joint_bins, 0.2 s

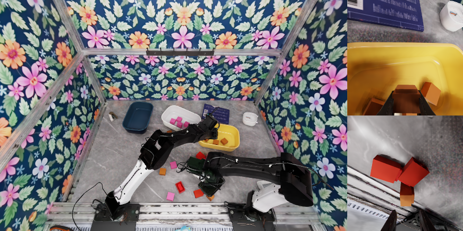R joints 66 84 52 -66 -4 25, 76 -123 68, -13 -11 -99, 65 -76 0, 32. L joints -50 141 113 -16 -1 -37, 410 -192 56, 46 -55 -70, -35 -84 42, 31. Camera -152 50 875, 65 0 -76, 0 -100 0

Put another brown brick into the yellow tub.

128 128 128 128 128 128 82 128 132 128 134 128 129 0
